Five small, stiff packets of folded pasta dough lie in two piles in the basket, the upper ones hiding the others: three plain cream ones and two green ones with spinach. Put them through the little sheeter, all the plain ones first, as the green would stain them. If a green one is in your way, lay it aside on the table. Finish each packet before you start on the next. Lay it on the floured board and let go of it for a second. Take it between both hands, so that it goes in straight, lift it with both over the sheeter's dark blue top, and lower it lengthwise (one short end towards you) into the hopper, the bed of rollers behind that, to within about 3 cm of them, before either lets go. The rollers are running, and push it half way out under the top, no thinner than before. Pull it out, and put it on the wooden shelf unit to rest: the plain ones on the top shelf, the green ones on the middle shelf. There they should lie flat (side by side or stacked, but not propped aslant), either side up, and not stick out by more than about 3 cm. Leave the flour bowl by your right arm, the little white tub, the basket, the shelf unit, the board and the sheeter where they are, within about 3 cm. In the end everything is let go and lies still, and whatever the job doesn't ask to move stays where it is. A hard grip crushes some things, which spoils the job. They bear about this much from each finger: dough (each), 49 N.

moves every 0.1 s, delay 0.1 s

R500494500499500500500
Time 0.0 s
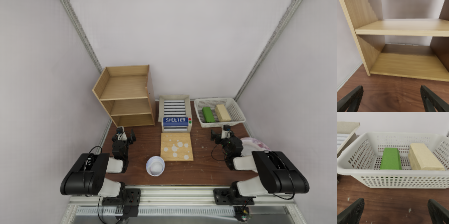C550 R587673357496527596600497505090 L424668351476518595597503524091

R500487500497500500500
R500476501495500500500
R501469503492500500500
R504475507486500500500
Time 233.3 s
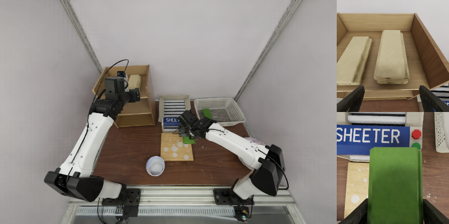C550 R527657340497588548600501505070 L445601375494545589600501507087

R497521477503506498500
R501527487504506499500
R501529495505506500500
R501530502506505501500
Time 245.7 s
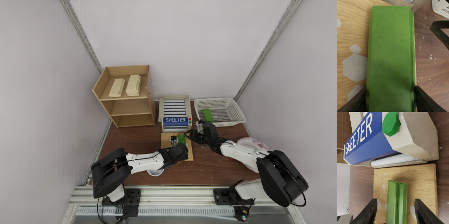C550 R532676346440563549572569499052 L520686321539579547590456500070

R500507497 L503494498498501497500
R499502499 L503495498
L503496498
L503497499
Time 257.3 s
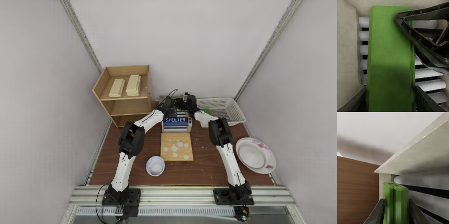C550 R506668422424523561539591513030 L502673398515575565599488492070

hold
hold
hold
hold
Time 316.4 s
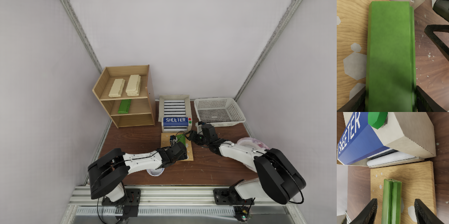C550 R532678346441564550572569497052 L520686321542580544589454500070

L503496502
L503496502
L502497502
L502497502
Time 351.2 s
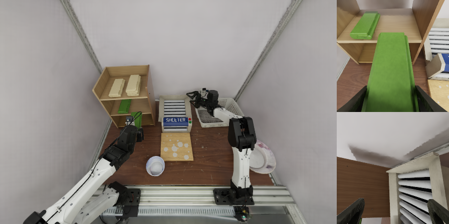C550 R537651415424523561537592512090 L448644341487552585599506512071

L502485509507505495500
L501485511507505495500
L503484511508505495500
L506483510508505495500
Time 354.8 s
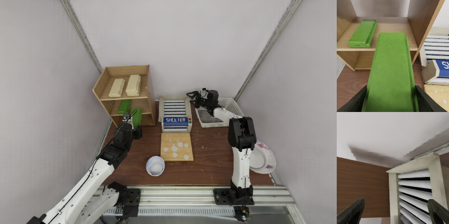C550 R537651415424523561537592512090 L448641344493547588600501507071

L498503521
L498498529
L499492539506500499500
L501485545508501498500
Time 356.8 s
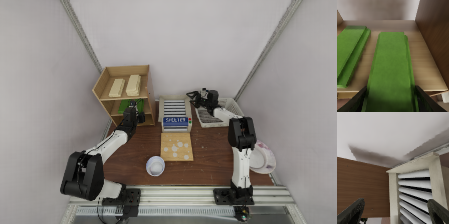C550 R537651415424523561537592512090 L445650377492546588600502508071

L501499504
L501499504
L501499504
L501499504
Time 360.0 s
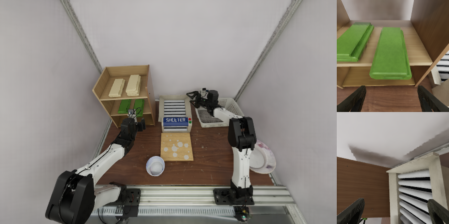C550 R537651415424523561537592512090 L446650363493539592600501507079

L499491500504499500489
L498492500504499500489
L498493500503499500489
L499495500502499500489
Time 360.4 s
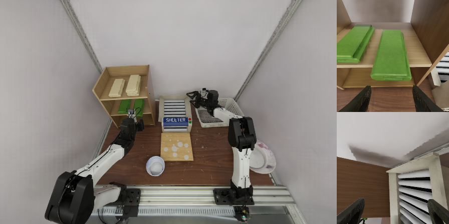C550 R537651415424523561537592512090 L446649363493537593600500508062

L499498500501499500489
L500499500500500500489
L501500500500500500489
L501501500500500500492
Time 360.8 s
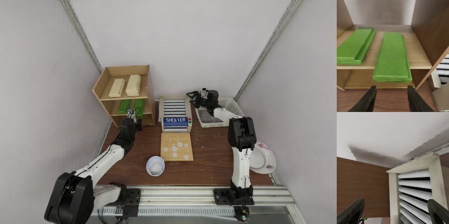C550 R537651415424523561537592512090 L445648363492536593600500508046

hold
hold
hold
hold
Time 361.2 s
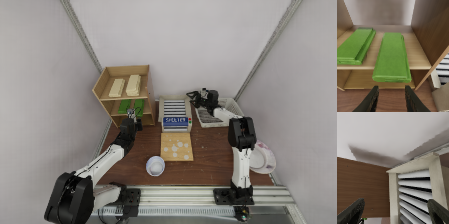C550 R537651415424523561537592512090 L445648363492536593600500508043

L500501503
L499501506
L499501514
L499501520
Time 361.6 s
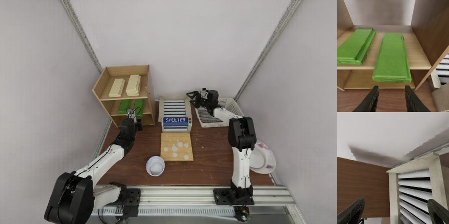C550 R537651415424523561537592512090 L445648364492536593600500508043

L500498529
L498493534
L497491534
L497491531
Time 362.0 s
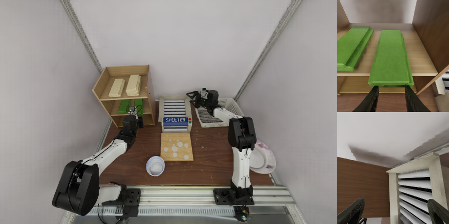C550 R537651415424523561537592512090 L445650372491538592600501510043

L498492525
L500493521502502500500
L500494515
L501494511
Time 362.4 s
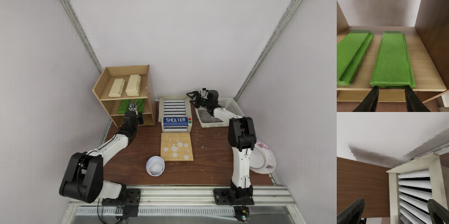C550 R537651415424523561537592512090 L444650376490538592599501510043

L501493505
L501492501
L502490493
L502489486
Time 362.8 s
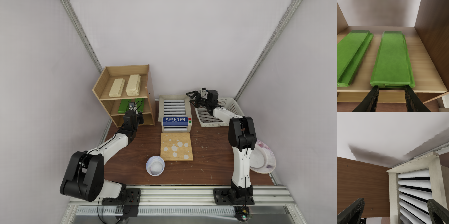C550 R537651415424523561537592512090 L444650376490537592599500510043

L502490486
L502494486500502500540
L503501487498502501540
L504504486497502501530
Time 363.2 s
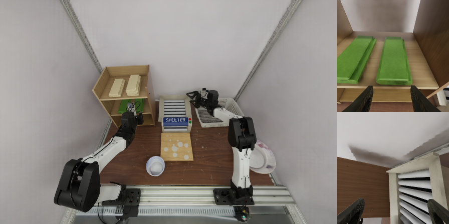C550 R537651415424523561537592512090 L444645372491534594600499510081

L503503487497502501509
L502502490497501501505
L501503490497501501500
L501504490497501501500
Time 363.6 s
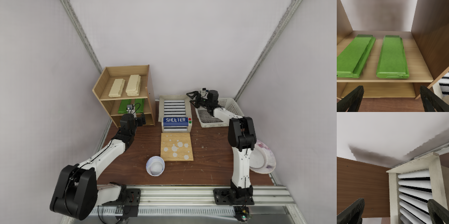C550 R537651415424523561537592512090 L445644369492534594600499508090

L500504489497500501500
L500503490497500501500
L500503493497500501500
L499505495497500501500
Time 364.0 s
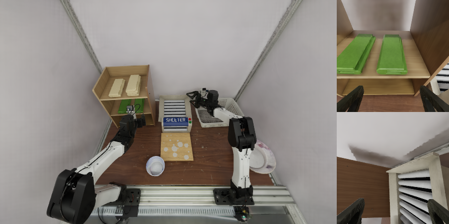C550 R537651415424523561537592512090 L445644367492534594600500508090

L499506497497500501500
L499506497497500500500
L499505498
L500505498
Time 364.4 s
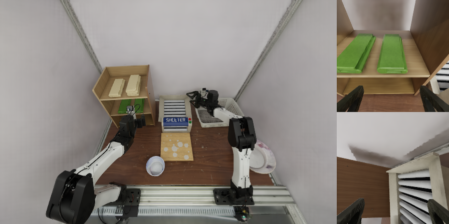C550 R537651415424523561537592512090 L445644366492534594600500508090

L500504498
L500502499
hold
hold
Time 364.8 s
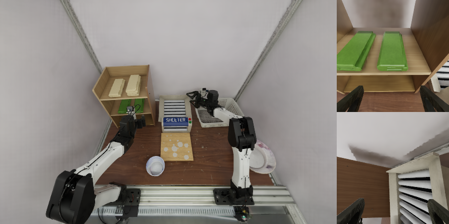C550 R537651415424523561537592512090 L445645366492536593600501508090

hold
hold
L500498501
hold
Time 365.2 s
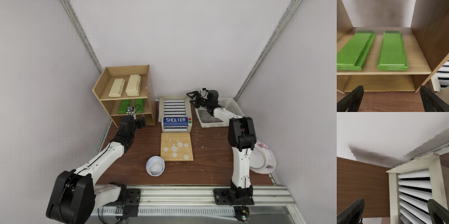C550 R537651415424523561537592512090 L445646366492537593600501508090

hold
hold
hold
hold
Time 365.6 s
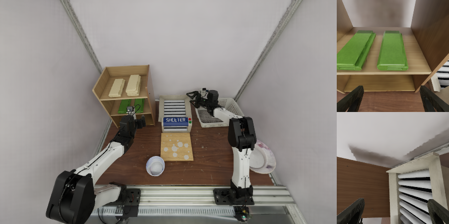C550 R537651415424523561537592512090 L445646366492537593600500508090

hold
hold
hold
hold
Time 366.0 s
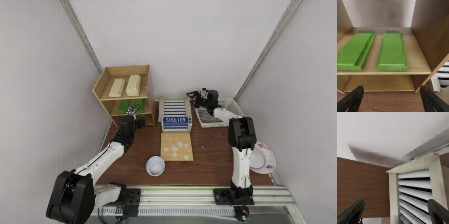C550 R537651415424523561537592512090 L445646366492537593600500508090

hold
hold
hold
hold
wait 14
done
